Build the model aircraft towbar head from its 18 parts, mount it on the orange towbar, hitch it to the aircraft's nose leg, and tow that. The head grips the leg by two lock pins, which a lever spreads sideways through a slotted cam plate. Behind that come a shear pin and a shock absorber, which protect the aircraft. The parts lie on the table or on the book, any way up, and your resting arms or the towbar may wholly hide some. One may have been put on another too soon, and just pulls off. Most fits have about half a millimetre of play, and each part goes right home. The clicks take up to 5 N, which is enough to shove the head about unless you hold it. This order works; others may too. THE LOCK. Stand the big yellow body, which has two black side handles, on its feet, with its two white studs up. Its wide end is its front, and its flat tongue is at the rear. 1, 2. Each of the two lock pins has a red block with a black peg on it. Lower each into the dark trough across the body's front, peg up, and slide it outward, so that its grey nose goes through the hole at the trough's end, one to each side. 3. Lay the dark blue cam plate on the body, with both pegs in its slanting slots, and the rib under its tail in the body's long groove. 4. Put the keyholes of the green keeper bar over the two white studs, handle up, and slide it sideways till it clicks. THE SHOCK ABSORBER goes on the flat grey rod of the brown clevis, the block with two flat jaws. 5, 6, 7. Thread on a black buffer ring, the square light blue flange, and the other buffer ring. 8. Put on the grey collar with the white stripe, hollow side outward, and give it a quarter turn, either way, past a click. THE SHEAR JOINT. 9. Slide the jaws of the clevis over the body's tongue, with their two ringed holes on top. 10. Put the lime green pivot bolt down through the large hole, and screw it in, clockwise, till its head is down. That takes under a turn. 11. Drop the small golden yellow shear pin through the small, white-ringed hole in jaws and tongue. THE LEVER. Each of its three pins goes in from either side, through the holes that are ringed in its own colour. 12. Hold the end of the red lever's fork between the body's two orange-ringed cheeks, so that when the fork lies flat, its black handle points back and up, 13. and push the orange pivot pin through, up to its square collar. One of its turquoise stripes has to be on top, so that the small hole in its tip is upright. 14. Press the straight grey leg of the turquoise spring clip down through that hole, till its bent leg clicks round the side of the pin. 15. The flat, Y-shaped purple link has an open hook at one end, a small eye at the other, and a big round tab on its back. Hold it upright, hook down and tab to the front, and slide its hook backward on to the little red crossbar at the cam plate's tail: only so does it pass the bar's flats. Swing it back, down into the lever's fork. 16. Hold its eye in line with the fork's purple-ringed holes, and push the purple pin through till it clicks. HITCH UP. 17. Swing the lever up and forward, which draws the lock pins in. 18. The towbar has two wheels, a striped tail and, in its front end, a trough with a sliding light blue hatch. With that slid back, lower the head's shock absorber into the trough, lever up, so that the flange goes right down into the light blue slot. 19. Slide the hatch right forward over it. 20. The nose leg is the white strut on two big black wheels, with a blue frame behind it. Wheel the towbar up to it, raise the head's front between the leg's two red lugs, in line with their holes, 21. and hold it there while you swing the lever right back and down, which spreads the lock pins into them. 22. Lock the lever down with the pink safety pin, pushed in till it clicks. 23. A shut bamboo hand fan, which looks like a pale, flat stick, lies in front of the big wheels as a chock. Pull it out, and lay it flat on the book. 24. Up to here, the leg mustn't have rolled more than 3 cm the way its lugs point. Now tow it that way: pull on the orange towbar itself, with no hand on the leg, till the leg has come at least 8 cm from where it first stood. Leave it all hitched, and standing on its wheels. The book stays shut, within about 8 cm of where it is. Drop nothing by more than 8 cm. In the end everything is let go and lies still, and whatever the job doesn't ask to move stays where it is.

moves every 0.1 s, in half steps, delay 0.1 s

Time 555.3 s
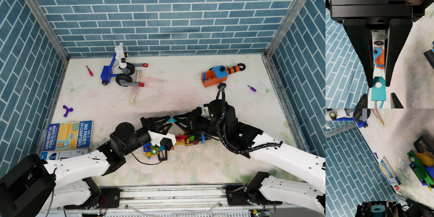C559 R507658335420543542521585452016 L504658333582512556521585452028

hold
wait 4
L500502500498500502478
L500502500498500500478
L500502500498500502489
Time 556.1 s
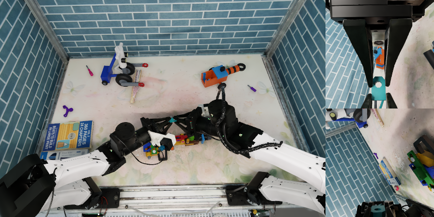C559 R507658335420543542521585452016 L504658334582512556521585452015

L500502498498500500492
L500502500498500500492
L498502500498500500492
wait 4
R500500500500500498514
R500500500500500498514
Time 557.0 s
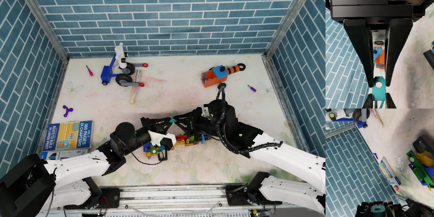C559 R507659335420544542521585451023 L504659333582513556521585451015

R500500500502500500512
hold
L500494500
R500496502 L500494500
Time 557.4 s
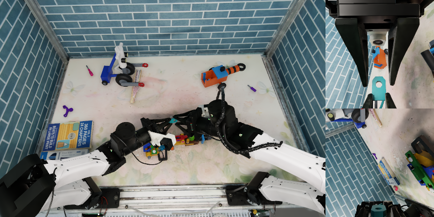C559 R507659335421544541522584451029 L504659333582513556521584450015

R500496502 L500494500
R500496502 L500494500
R500496502499490508500 L500496500
R501494504496478514500
R500494502493468519500
R495496495493460521500
R488494482493454523500
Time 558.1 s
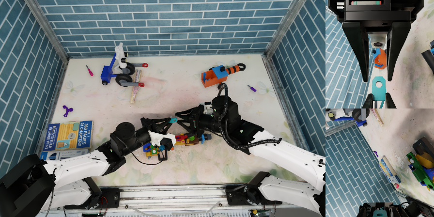C559 R509660338414540532520584450029 L504659333582512556521585451015

R487490478492450525500
R489486478492450527500
R491482479494450527500
R491476479496450530500
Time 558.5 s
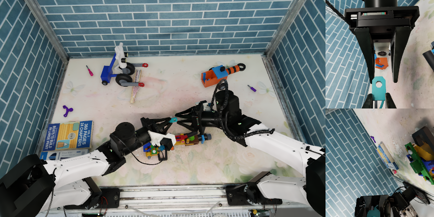C559 R509662337407534515522583448029 L504658333582512556521585451016

R490468482498450530500
R492464485500450532500
R494462487500450532500
R498466488501462524500
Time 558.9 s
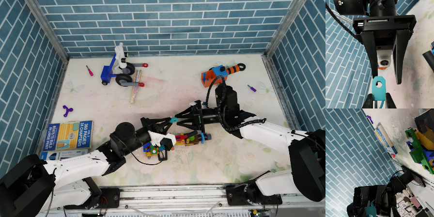C559 R508662337403522493522583449029 L504658333582512556521585451016

R498468488502474516500
R500470488504482513500
R499474490503486510500 L498504502
R499476492503488508500 L498506502
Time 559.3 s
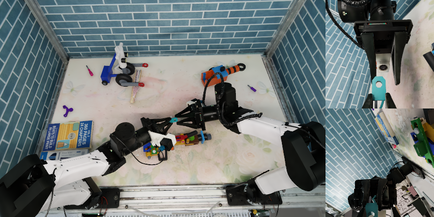C559 R508661336402518489521584451029 L504658333582511555521585452016

R497478492501488508500 L498506502
R497482492501490506500 L498508500
R499490494499494504500 L498508500
L498506500
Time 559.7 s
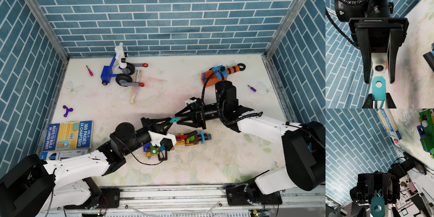C559 R507657335402515484521586453029 L504658333582511556521585452016

R500504502 L498504500
R499506504
R499506504
R499504504
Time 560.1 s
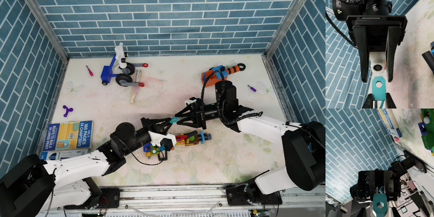C559 R507657335402514483521586453029 L504659333582512555520585451016

R499504504
R499504504
R499504504
R499504504
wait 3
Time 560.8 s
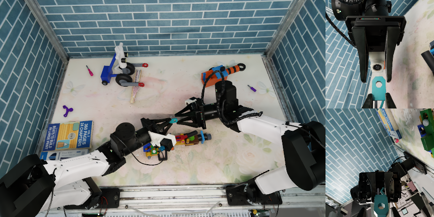C559 R507658335402515485521585452029 L504659333582512555520585451016

hold
R497502494
R493502489496498501500
R495502489
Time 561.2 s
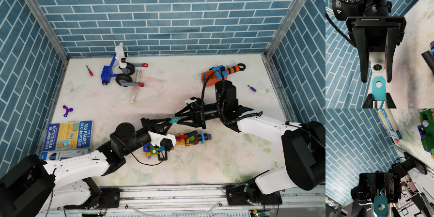C559 R507658336402515485520585452029 L504659333582512556520585451016

R491504489
R488506488
R489506490
R493508493
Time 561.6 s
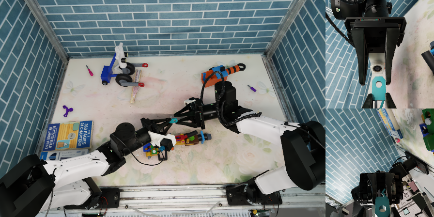C559 R506658335402514485520585451029 L504659333582512556520585451016

R499506494
R499506494
R499506492
R499506492
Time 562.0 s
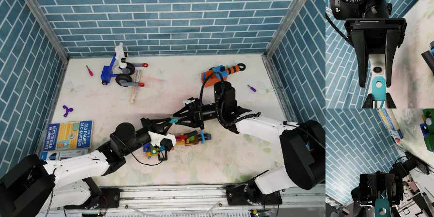C559 R506658335402514485520585451029 L504659333582512556520585451016

R499506494
R501502496
hold
R500500498502500500478
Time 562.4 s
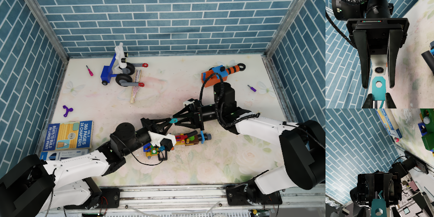C559 R506658334402514484520584450024 L504659333582512556520585451016

R500500498502500500478
R500498500502500500489
R500498500502500500492
R500498500502500500492
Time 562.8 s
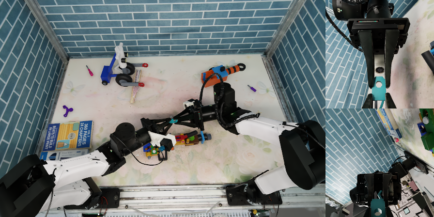C559 R506659334402514484520584450016 L504659333582512556520585451016

R500498500502500500492
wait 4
L502500500500500500522
L502500500500500500522
L500500500500500500516
hold
